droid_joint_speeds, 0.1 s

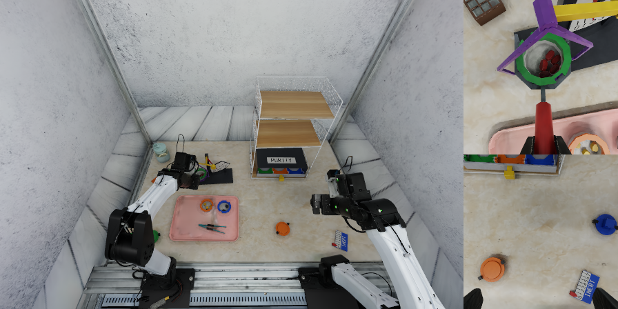R joints 10 50 65 -73 6 8, 202 -287 238, 55 0 -84, 0 -100 0, 93. L joints -10 87 63 -36 1 0, 369 239 122, 48 -10 -87, -18 -98 2, 14. Camera -135 56 890, 66 0 -75, -1 -100 0

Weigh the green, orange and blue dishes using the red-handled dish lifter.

[0.00, 0.00, 0.00, 0.00, 0.00, 0.00, 0.00, 0.00, 0.02, -0.06, 0.08, -0.01, 0.00, 1.00]
